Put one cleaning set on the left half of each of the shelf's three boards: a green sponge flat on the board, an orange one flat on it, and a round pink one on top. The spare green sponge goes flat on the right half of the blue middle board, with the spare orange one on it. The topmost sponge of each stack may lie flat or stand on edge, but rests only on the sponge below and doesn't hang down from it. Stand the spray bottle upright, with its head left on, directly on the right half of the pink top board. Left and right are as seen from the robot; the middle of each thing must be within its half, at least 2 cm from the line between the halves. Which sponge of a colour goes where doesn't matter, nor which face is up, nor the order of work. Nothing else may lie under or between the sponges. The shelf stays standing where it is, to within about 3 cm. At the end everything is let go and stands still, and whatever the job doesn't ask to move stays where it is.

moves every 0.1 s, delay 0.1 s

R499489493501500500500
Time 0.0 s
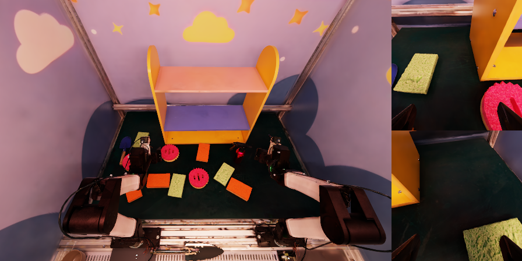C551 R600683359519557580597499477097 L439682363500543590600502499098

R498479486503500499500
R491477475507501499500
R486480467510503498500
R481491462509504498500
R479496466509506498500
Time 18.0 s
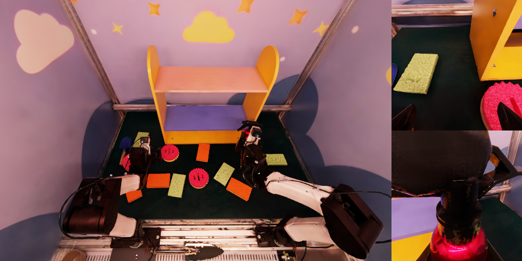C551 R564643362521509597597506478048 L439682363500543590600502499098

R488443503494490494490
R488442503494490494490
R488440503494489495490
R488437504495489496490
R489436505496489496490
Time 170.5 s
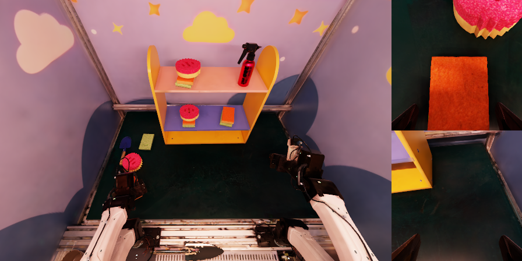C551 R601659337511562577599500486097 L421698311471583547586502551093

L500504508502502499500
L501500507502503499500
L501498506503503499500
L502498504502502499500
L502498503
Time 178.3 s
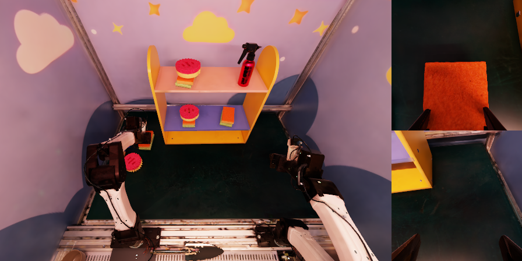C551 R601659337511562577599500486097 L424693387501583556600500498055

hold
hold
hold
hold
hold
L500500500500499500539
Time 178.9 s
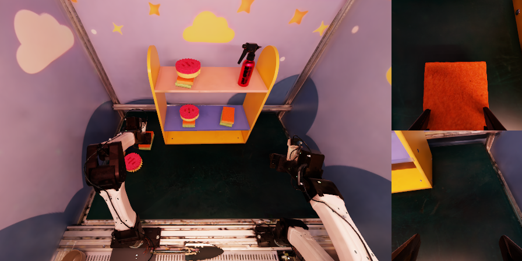C551 R601659337511562577599500486097 L424694386501583556600500497055

L500500500500499500539
L500500500500499500530
hold
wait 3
L499487492
L499475484
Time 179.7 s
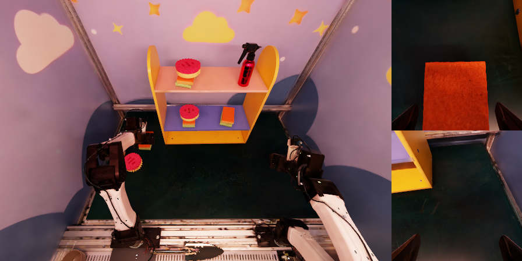C551 R601659337511562577599500486097 L424694386501583555600500497093

L498456471500497501500
L497437463501495501500
L495442458502489501500
L494460453500484500500
L495484455497483499500
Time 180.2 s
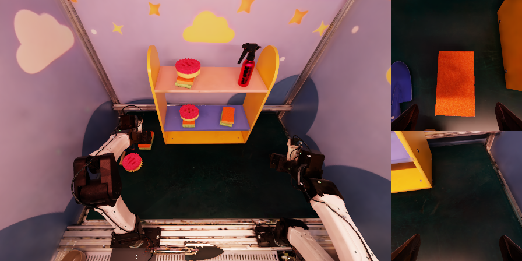C551 R601659337511562577599500486097 L424678376498581559600500502093

L495498453495480499500
L494500453497477499500
L495497464499481500500
L495496465500480501505
L494498464501477501505
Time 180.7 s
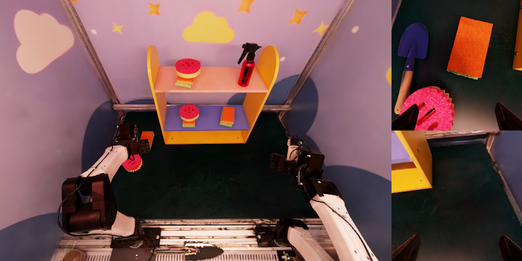C551 R601659337511562577599500486097 L423678359486583553597499525094

L495500470500482501500
L494500471500481501500
L492500473501481501500
L493503469500481501500
L494500477500486501500
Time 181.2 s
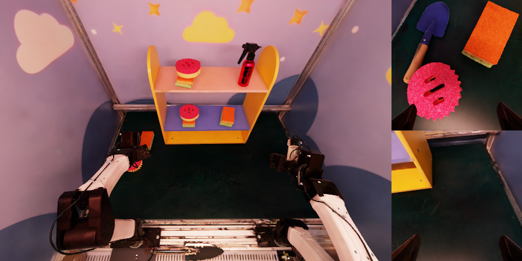C551 R601659337511562577599500486097 L422680348475584549589499546097

L493501485500488502500
L492505488500490502500
L493508488499491502500
L493506490500492502500
L493502494502493502500
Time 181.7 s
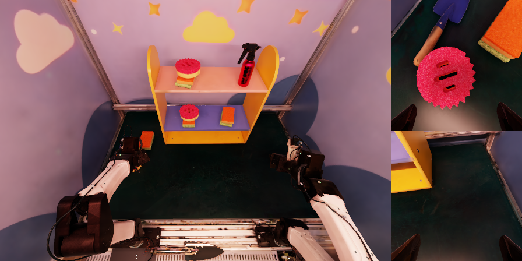C551 R601659337511562577599500486097 L421684342470584544582500557097

L494502495502494502500
L494503495501494502500
L493502496501494502500
L494501497501495502500
L495500497501496502500
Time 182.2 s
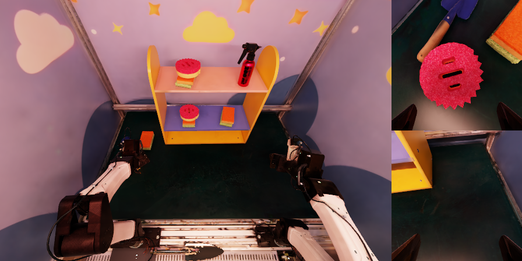C551 R601659337511562577599500486097 L420686341467584543579499561097

L496499497500497503500
L496498497500497503500
L496498498500498503500
L497498498
L498499498
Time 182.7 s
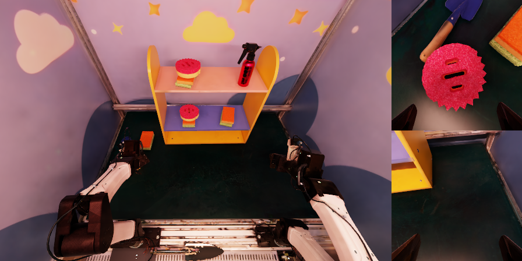C551 R601659337511562577599500486097 L419687341465583543577499563097

L499499498
hold
hold
hold
hold
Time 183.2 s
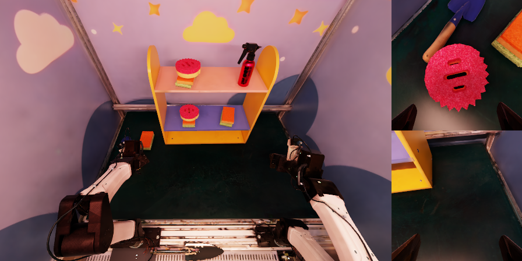C551 R601659337511562577599500486097 L418687340464583543577501564097

L496508505
L493516509
L490521512
L491522512
L492518512
L494513512
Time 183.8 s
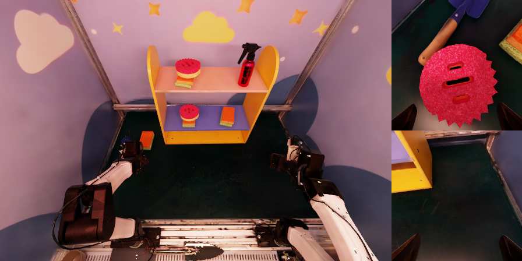C551 R601659337511562577599500486097 L416692342463583541576502565097

L495512511
L497510509
L498511508500502498500
L498511507500502498500
L497512507499502498500
